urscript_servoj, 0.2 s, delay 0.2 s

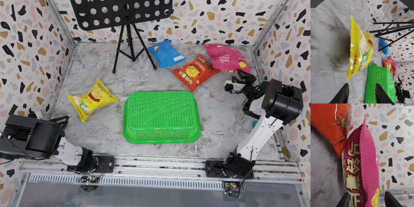R joints -25 122 42 73 -45 -84, 462 -384 91, 93 36 -9, 15 -15 98, 49. L joints 86 88 38 -76 62 61, 159 419 116, 87 -34 -36, 18 -46 87, 42. Camera -138 11 851, 48 2 -88, 4 -100 0
servoj([-0.4426, 2.1356, 0.7410, 1.2664, -0.7940, -1.4651]) # right
rq_move(122) # right
servoj([1.4942, 1.5280, 0.6608, -1.3238, 1.0874, 1.0580]) # left
rq_move(141) # left

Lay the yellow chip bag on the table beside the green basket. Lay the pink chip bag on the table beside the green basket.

servoj([-0.4044, 2.1594, 0.7803, 1.2527, -0.7482, -1.4623]) # right
